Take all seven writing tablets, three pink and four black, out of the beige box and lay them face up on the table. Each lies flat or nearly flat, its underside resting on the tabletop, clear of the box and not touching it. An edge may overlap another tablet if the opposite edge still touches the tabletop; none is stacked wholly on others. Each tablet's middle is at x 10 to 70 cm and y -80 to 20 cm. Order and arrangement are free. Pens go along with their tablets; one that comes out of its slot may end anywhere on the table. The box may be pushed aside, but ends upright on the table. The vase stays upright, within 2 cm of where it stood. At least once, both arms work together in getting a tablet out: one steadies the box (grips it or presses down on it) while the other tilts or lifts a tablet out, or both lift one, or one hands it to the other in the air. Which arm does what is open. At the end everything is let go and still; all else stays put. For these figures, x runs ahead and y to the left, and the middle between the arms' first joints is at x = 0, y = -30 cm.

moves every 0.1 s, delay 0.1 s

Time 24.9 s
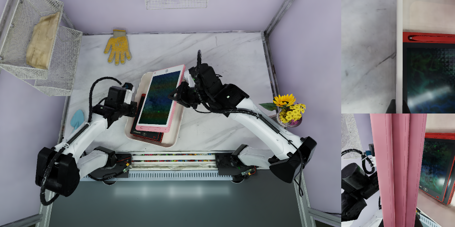C572 R496665322426564519562577484016 L450711329526587542596484475004

R499504501 L499512494496501501497
R499504501 L499513494496501501497
R499504501 L499512494496501501497
R499504501 L499512494496501501497
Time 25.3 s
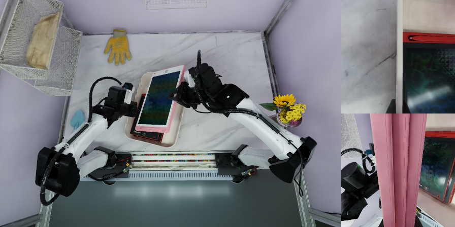C572 R496665322425564519562577484016 L450711329526587542596484475004

R499504501 L499512494496501501497
R511496505500504499490 L499512494496501501497
R524488509501508500490 L499513494496501501497
R528485509501509500490 L499512494496501501497
R535484512503514501490 L499513494496501501497
R537485514504517502490 L499513494496501501497
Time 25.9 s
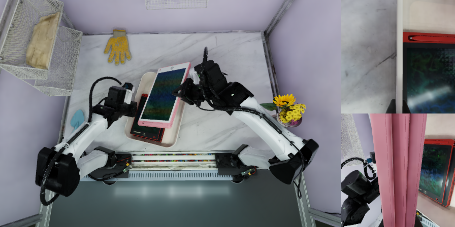C572 R502662326427563525559578479016 L450711329526587542595484475004

R530491511503515501490 L499512494496501501497
R530501518503519500490 L499513494496501501497
R530508525504521500490 L499512494496501501497
R533512531505525502490 L499513494496501501497
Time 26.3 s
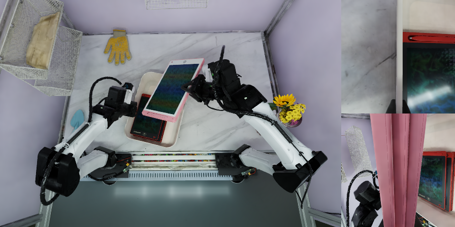C572 R509660330429560536554580473016 L450711329526587542595484475004

R536510536507528503490 L499513494496501501497
R535505539509529504490 L499513494496501501497
R533501540511529505490 L499512494496501501497
R533500541513529505490 L499512493496501501497
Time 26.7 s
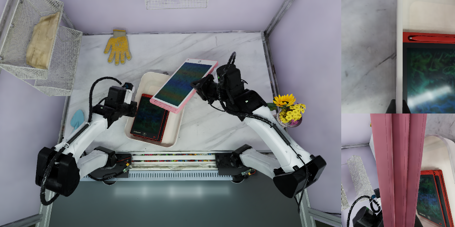C572 R519668338439560552545580460016 L450711330526587542595484475004

R534501541513530505490 L499513493496501501497
R536503540513530505490 L499506496498500501497
R538502540514531505490 L500500499500500500497
R530495532513524504490
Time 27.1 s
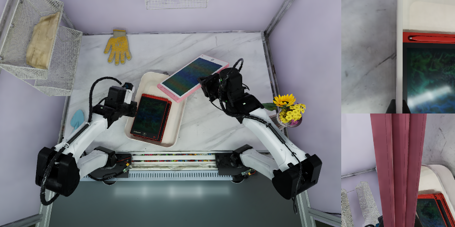C572 R528674347452556567532583454016 L450711330526587542595484475004

R530496530513524503490 L503492499501500505497
R532500531513525503490 L505482498502500509497
R527501527512522502490 L505481498502500509497
R533509526510525501490 L507470500504500514497
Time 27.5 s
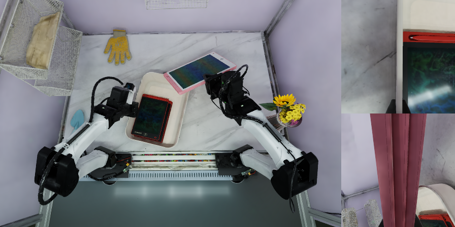C572 R534678353463551578521586454016 L452710329522588542596487476004

R537513525510526501490 L509462500506500517497
R535509523511524501490 L509463500506500517497
R539512520511525500490 L509464500506500517497
R541511518511526500490 L509463500506498517497
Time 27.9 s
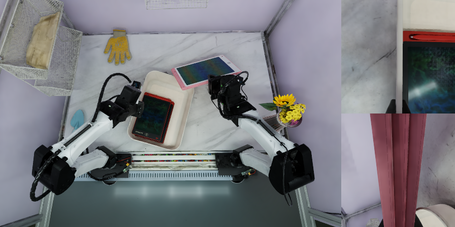C572 R541687356475550583513587452016 L456702327510589544596503473004

R541509516512526500490 L509463501506498517497
R544511510511525500490 L510465500506498517497
R546513503511525499490 L509468500506498516497
R547516498510524498490 L510468500507498516497
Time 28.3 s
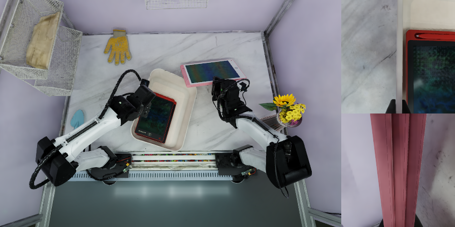C572 R550695358489547588503588453016 L462693326495588548594520473004

R537509499509520497490 L505476501506498512497
R536509494507517497490 L499483502505498507497
R538511487506516496490 L494488504504498504497
R536511485506515496490 L493490504504498504497
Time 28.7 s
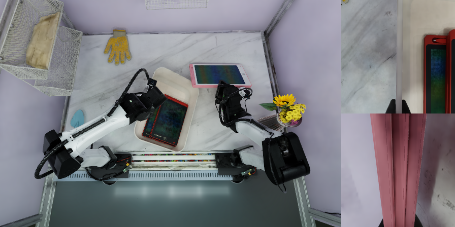C572 R559702356500543590496590457016 L465689325487586550592529473004

R534513485505513495490 L485501507502498496497
R530513486504510495490 L476512509501498490497
R524512490504507495490 L471524509499499483497
R520510494504506495490 L472528511499500480497
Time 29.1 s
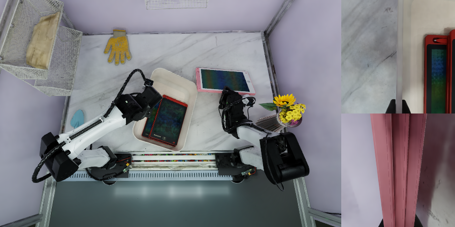C572 R565707351505542590494591458016 L461693325492588548594522475004

R515508496503506496490 L484519511500503484497
R513506496502506497490 L492518511501505484497
R512504495501506497490 L496517511501505485497
R512504495501506497490 L496519510501505485497
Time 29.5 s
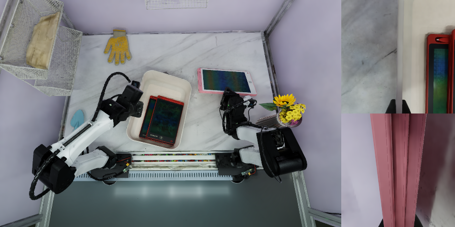C572 R566708351506540592495592461016 L453702327505590543597505478004

R512504495500506497490 L498514509502504487497
R512504495500507497490 L500511508503504489497
R511503496500506497490 L501509507503504490497
R511503497500506497490 L502507507503504491497
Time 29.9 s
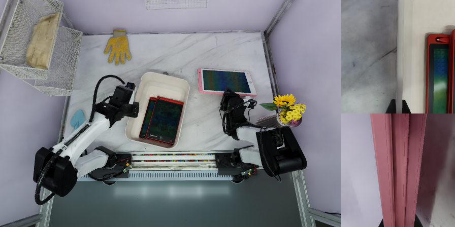C572 R567709351506539592495592461016 L451709327516590540597493478004

R509502498500505498490 L502505507503504492497
R506501499500504499490 L503503508504504493497
R503500499 L504503508504504495497
L504505507504504495497
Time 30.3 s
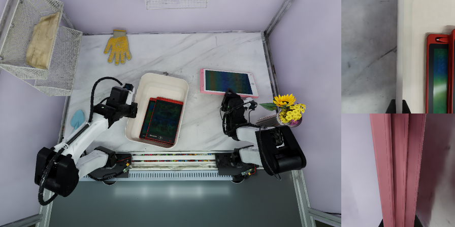C572 R569709350511539591495592462016 L450711327521589539597487478004

L504507507504503496497
L503507506503503496497
L503506504502502497497
L502506502501502498497
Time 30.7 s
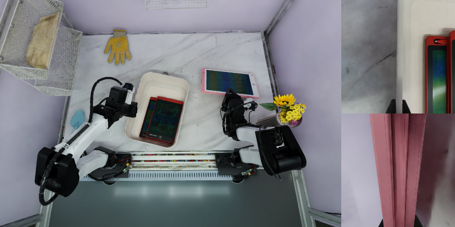C572 R570709350513539591495592462016 L450711329523588542596485477004

L502506501
L502506501
L502507501
L502507501
L502507501
R499504498496500500520 L502506501
R499508494492500501520 L502507501
R498518491487500501517 L502507501
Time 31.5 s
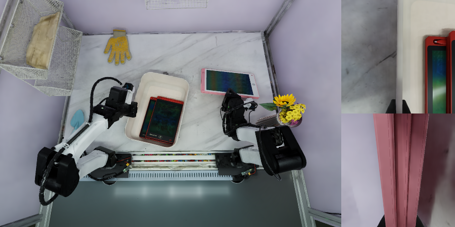C572 R570709350513538592494592462026 L450711329524588542596485477004

R498533487481499501500 L502507501
R498543481475499501500 L502507501
R497547476472498501500 L502507501
R496541468475498501500 L502507501
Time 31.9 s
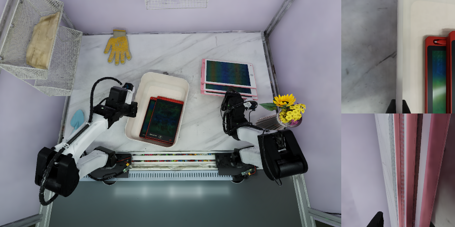C572 R570711349513545588491589456035 L450711329524588542596485477004

R495534460478497501500 L502507501
R495519462478497500500 L502507500
R497513464476498500500 L502507500
R501516479467498499500 L502507500
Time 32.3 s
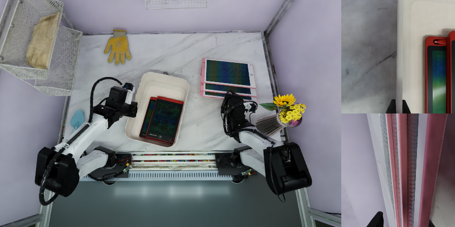C572 R568708345511548587489587453035 L450711329524588542596485477004

R503518495461498500500 L501507500
R503528499456497501500 L502507500
R504537492454497501500 L502507500
R502543482453496502500 L501507500
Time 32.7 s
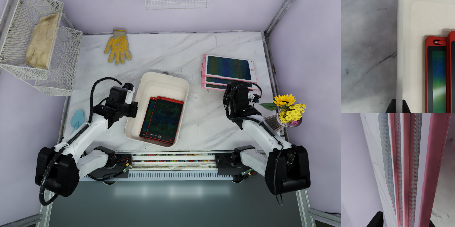C572 R569702353510563577487578439035 L450711329524587542596485477004

R501542478453495502500 L501507500
R501537476455496503500 L501507500
R501533474458496503500 L501507500
R500531470462496503500 L501507500
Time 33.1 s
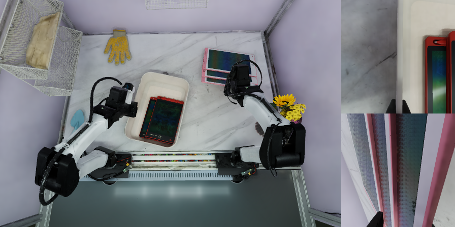C572 R570705360508581558485559420036 L450711329524587542596485477004

R500529464467496502500 L502507500
R500527463469497502500 L501507500
R500525465469497502500 L501507500
R501523470469497502500 L502507500
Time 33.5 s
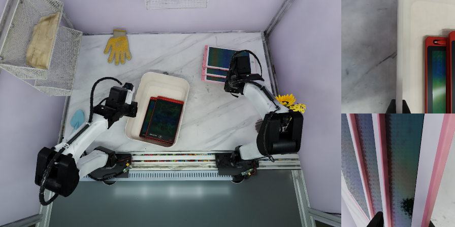C572 R570707361505589545485546412036 L450711329524587542596485477004

R501521472469497502500 L501507500
R501521467471498502500 L501507500
R500520463474498502500 L501507500
R500520459477498501500 L502507500
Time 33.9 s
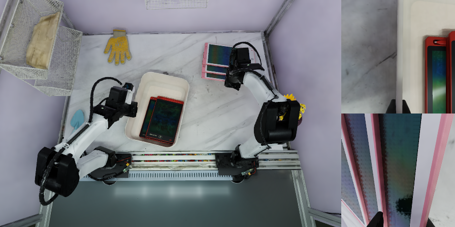C572 R570707365504593536486537408036 L450711329524587542596485477004

R500519460479498501500 L501507500
R500518463480498501500 L501507500
R500517464481498501500 L501507500
R500517465481499501500 L501507500
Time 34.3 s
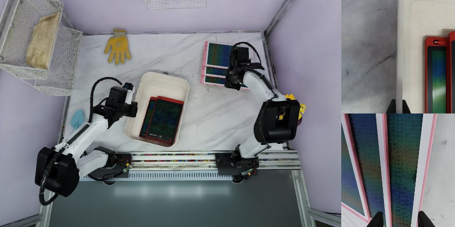C572 R570708364503594534486534407036 L450711329524587542596485477004

R500518464481499500500 L501507500
R501516466483499500500 L501507500
R501511470486500500500 L501507500
R501507475488500500500 L501507500
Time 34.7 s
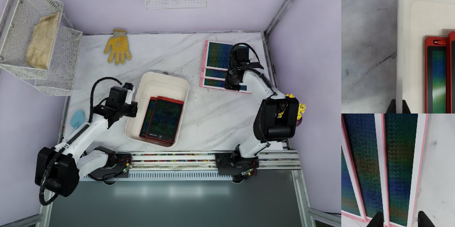C572 R570711361502596527487527405036 L450711329524587542596485477004

R501506479490500499500 L501507500
R502505483492500499500 L501507500
R501503488495500499500 L501507500
R501502493 L501507500
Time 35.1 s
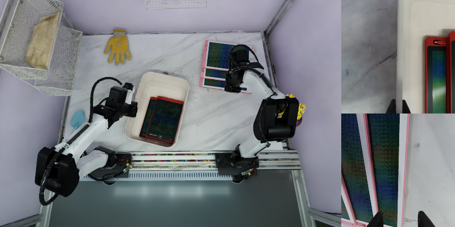C572 R570712356502598520487521403036 L450711329524587542596485477004

R501501496 L501507500
L501507500
L501507500
L501507500
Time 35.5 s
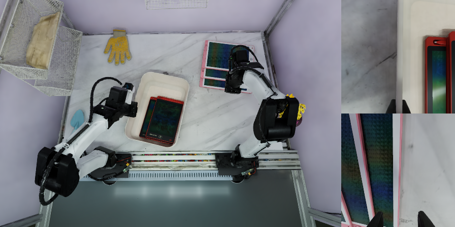C572 R570712355502598518487519403036 L450711329524587543596485477004

L501506500
R502513508496500500500 L501507500
R503526515492500501500 L501507500
R503529519491500501500 L501507500
R501525515492500502500 L501507500
R499516508493500502500 L501507500
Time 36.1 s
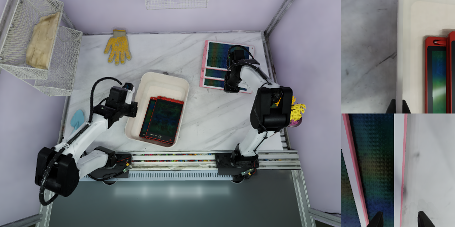C572 R571721358503600509487510401036 L450711329524587543596485477004

R498514502494500502500 L501507500
R498517497493500502500 L501507500
R499518490491500502500 L501507500
R499520487490501502500 L501507500
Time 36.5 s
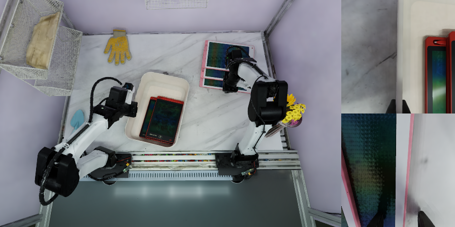C572 R571725359502600504487504401036 L450711329524587543596485477004

R499525481488501502500 L501506500
R499529476486501502500 L501507500
R498530471485500502500 L501507500
R498531467483500502500 L501507500
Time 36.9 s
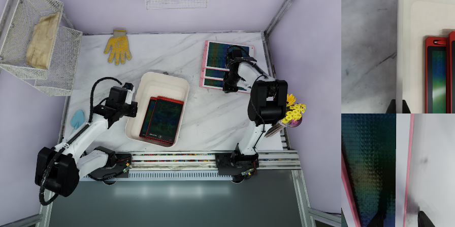C572 R571725359502600503487503401036 L450711329524587543596485477004

R497532460480500502500 L501507500
R496533453477500502500 L501507500
R495533446475500503500 L501507500
R495533439473500503500 L501507500
R495532432473500502500 L501507500
R495531434474500502500 L501507500
R496530434473500502500 L501507500
R496529427471501502500 L501507500
R496529427471501502500 L501507500
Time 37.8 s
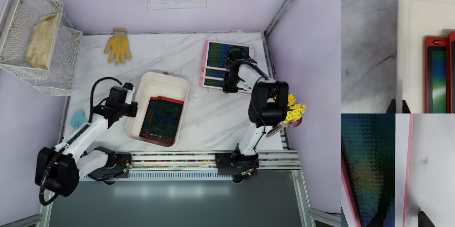C572 R571725359502600506487506401036 L450711329524587543596485477004

R496529427470501502500 L501507500
R496529430469500502500 L501507500
R497529431469500501500 L501507500
R496529431469500501500 L501507500
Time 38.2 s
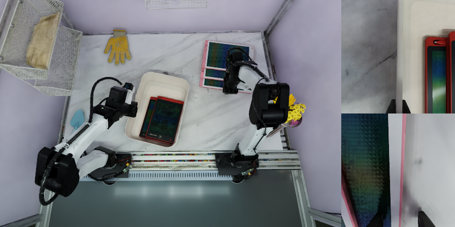C572 R571725358501600507487507401036 L450711329524587543596485476004

R497529431469500501500 L501507500
R497529431469500501500 L501507500
R497529431469500501500 L501507500
R497529431469500501500 L501507500
R496528431469500501500 L501507500
R497529431469500501500 L501507500
R497529431469500501500 L501507500
R497529431469500501500 L501507499
R500500500500500500500 L501507500
L501507500
R499502497 L501507500
R498502496 L501507500
R498493496498500501484 L501507499
R498484496498500501484 L501507500
R499473512504500500491 L501507500
R500463532512500500500 L501507499
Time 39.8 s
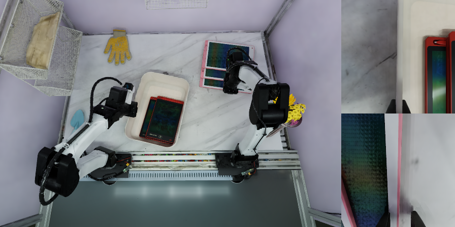C572 R571724357501600506487506401020 L450711329524587543596485476004

R501464548518500499500 L501507499
R504472552520500498500 L501507499
R506480550519500498500 L501507500
R507487552518500497500 L501507499
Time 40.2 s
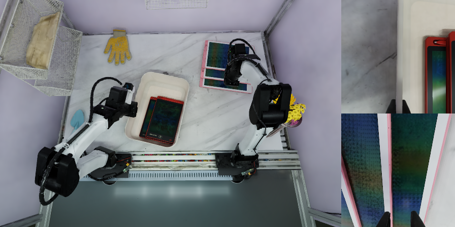C572 R571716368501598519487519403020 L450711329524587543596485476004

R508491556517500497500 L501507499
R509494558517500497500 L501507499
R509495558516500497500 L501507499
R509495557516500498500 L501507499
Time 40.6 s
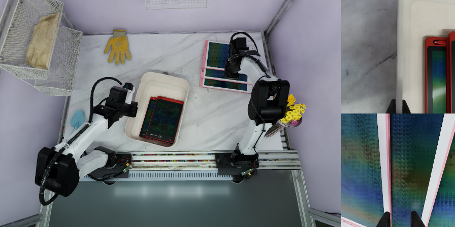C572 R572715381503595532488532406020 L450711329524587543596485476004

R508495555515500498500 L501507499
R507495544512500498500 L501507499
R507496538510501498500 L501507499
R507496533508501498500 L501507499
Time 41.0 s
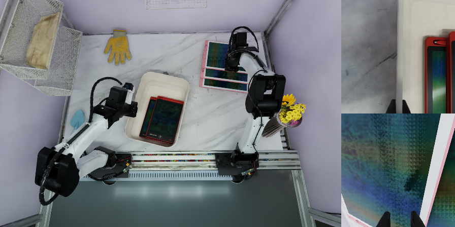C572 R574716394504591541488541409020 L450711329524587543596485476004

R507497531507501498500 L501507499
R508498528507500499500 L501507499
R507499524506500499500 L501507499
R506498522506500499500 L501507499
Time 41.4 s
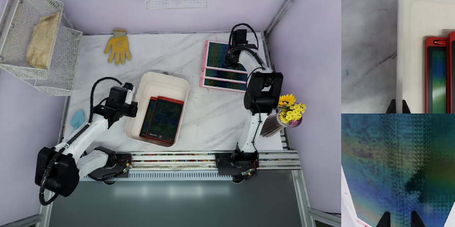C572 R575717400505590543488544411020 L450711329524587543596485476004

R504497521506500499500 L501507499
R503496521506500499500 L501507499
R504496521505500499500 L501507499
R504496520505500499500 L501507499
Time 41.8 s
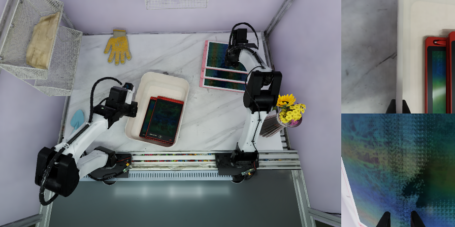C572 R576718403505589545488545411020 L450711329524587543596485476004

R504496516504500499500 L501507499
R504497510503500500500 L501507499
R503497509503500500500 L501507499
R503497509503500500500 L501507499
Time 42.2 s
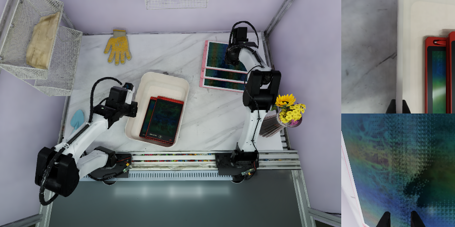C572 R577718405505589546489546412020 L450711329524587543596485476004

R502497509503500500500 L501507499
R501497508503500500500 L501507499
R501498506 L501507499
R500499504 L501507499
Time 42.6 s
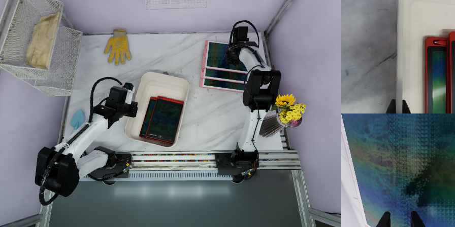C572 R577718406506588547488547413020 L450711329524587543596485476004

R500499503 L501507499
R500499502 L501507499
L501507499
L501507499
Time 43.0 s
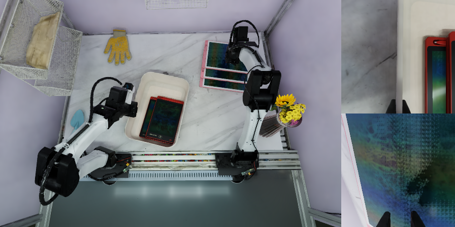C572 R577717407506587548488549413020 L450711329524587543596485476004

L501507499
L501507499
R501504504 L501507499
R503509509 L501507499
R502518504498501500500 L501507499
R501525496495500500500 L501507499
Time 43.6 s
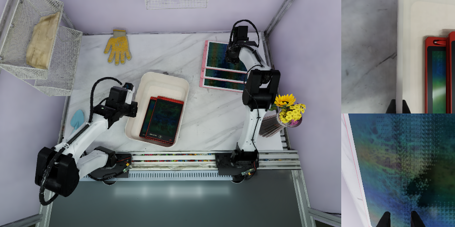C572 R578719410506587549488549414020 L450711329524587543596485476004

R499529485492500500500 L501507499
R498533479490500500500 L501507499
R497540471486500500500 L501507499
R496547463483499501500 L501507499
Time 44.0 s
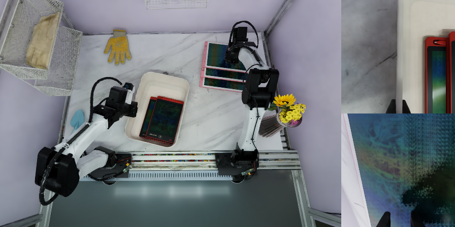C572 R578721410506587549488549414020 L450711329524587543596485476004

R494548455480499501500 L501506499
R492549448478499502500 L501507499
R490548439475499502500 L501507499
R491547440475499502500 L501507499
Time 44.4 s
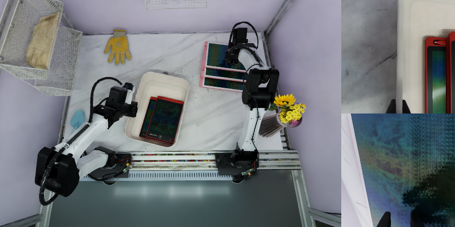C572 R578721411506586551488552415019 L450711329524587543596485476004

R492547440474499502500 L501507499
R493547442473500502500 L501507499
R493548442473500502500 L501507499
R493548442473500502500 L501507499
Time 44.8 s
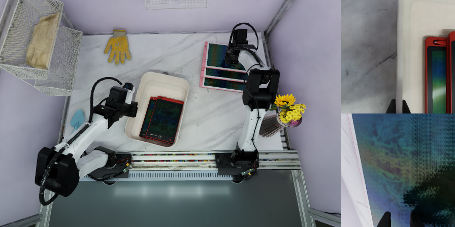C572 R578721410506585552488553416019 L450711329524587543596485476004

R493547442473500502500 L501507499
R493548442473500502500 L501507499
R493548442473500502500 L501507499
R493547442473500502500 L501507499
R493547442473500502500 L501507499
R493548442473500502500 L501507499
R493548442473499502500 L501507499
R493547442473500502500 L501507499
R500500500500500500500 L501507499
L501507499
R499501499 L501507499
R497503497 L501507499
R497504496 L501507499
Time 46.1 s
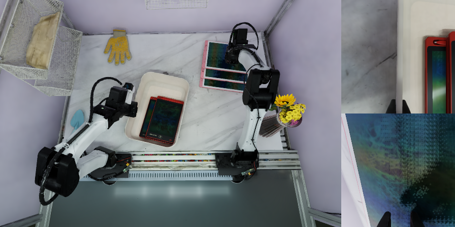C572 R578720410506585553488553416019 L450711329524587543596485476004

R497504496 L501507499
R496512491495499500500 L501507499
R496520487492499499500 L501507499
R497527482490499500500 L501507499
R497533478487500500500 L501507499
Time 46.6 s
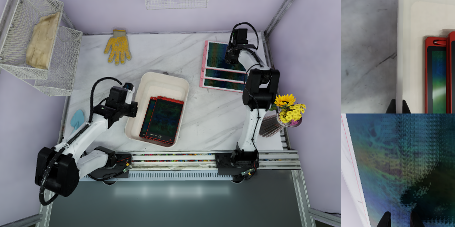C572 R578720410506585553488553416019 L450711329524587543596485476004

R497535474486500500500 L501507499
R496536472485499500500 L501507499
R496536470484500500500 L501507499
R495537468484500500500 L501507499
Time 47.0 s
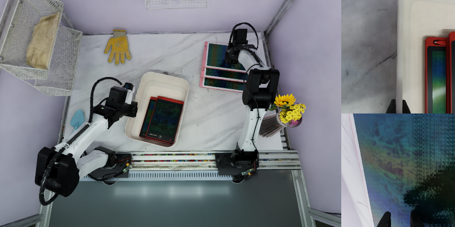C572 R578721411506585553489553416019 L450711329524587543596485476004

R495537466483500501500 L501507499
R495537463483500501500 L501507499
R494536459482499501500 L501507499
R493537455481499501500 L501507499
R492536450479500501500 L501507499
R491536445477500501500 L501507499
R489536438475500501500 L501507499
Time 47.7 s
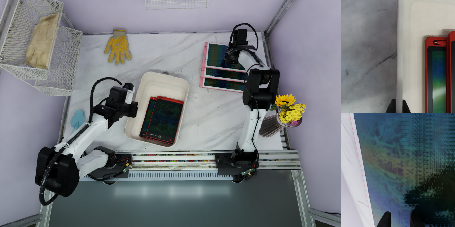C572 R578721410506584553489554416019 L450711329524587543596485476004

R488536432474500501500 L501507499
R489536436474500502500 L501507499
R489536433473500502500 L501507499
R488536429472500502500 L501507499
